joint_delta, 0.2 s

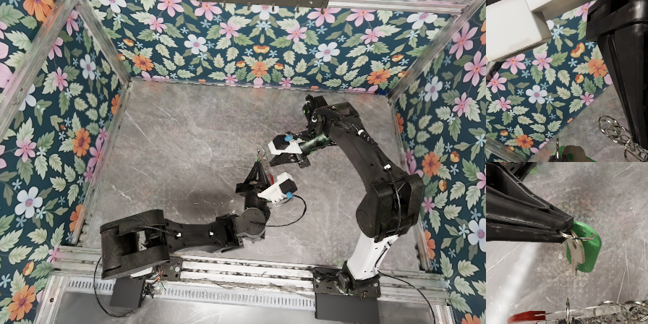R joints 19 114 100 -79 -54 -94, 307 -59 199, -31 75 -58, 93 38 -1, 1. L joints -70 100 45 60 -72 55, 275 -9 236, 100 -1 2, 1 -64 -77, 2. Camera -2 16 884, 41 2 -91, 7 -100 0

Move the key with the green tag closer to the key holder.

R500500500500500500499 L500516499465494476498
